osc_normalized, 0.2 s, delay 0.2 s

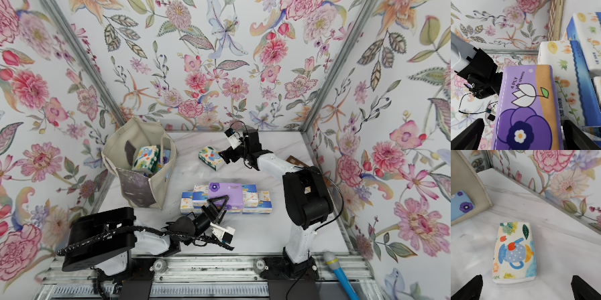R 478 -72 153, 59 62 -51, 72 -69 -1, 94. L 197 -61 157, 65 -76 -1, 0 1 -100, 88. Camera -59 -61 793, 64 0 -77, 0 -100 0

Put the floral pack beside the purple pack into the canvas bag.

[0.008, 0.022, -0.056, -0.008, 0.012, 0.011, -0.99, -0.139, 0.055, -0.027, -0.026, 0.072, -0.013, -0.99]
